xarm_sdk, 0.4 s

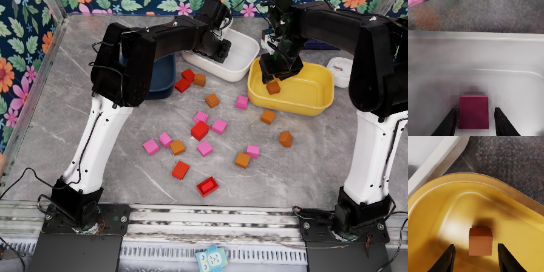R 417 -170 54, 15 5 -99, 29 -96 -1, 51. L 542 -10 31, 53 -31 -79, -50 -87 1, 46. Camera -133 20 693, 48 2 -88, 3 -100 0
right.set_servo_cartesian([416.5, -169.8, 53.6, -179.5, -9.0, 16.8])
right.set_gripper_position(452)
left.set_servo_cartesian([542.1, -9.9, 31.3, 179.6, -37.8, -29.5])
left.set_gripper_position(411)

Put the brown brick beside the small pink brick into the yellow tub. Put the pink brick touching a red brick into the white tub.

right.set_servo_cartesian([354.6, -148.5, 124.6, -178.8, -7.5, 4.3])
right.set_gripper_position(461)
left.set_servo_cartesian([502.8, -1.0, 113.4, 178.2, -31.0, -28.6])
left.set_gripper_position(461)
